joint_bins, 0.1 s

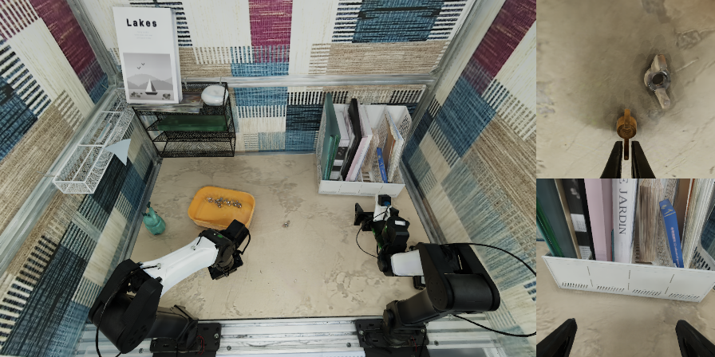R joints -3 87 15 61 -1 -2, 377 -316 110, 97 -2 -22, -1 -100 3, 89. L joints -34 80 41 -48 -7 -59, 191 198 30, 10 6 -99, 43 -90 -1, 11. Camera -106 52 891, 62 0 -78, -2 -100 -1

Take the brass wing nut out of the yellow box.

128 128 128 128 128 128 255 128 124 132 120 128 128 71
